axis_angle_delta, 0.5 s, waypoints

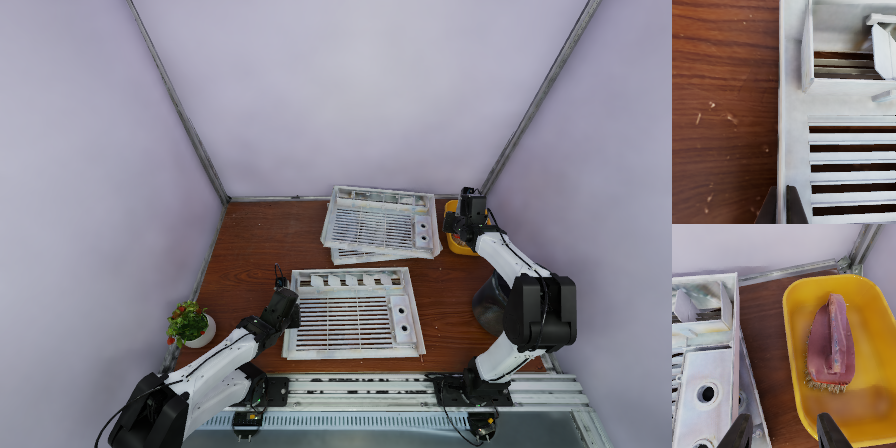R 479 -339 175, 74 -18 -65, -23 -97 1, 41. L 222 220 41, 58 -7 -81, 1 -100 9, 5. Camera -112 53 891, 63 2 -78, 0 -100 -2

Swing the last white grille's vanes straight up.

right position: -9.7 16.1 -1.3; rotation: 0.11 0.93 0.35 20.3; gripper: 4.2
left rotation: 0.19 0.67 0.72 0.1; gripper: 0.0
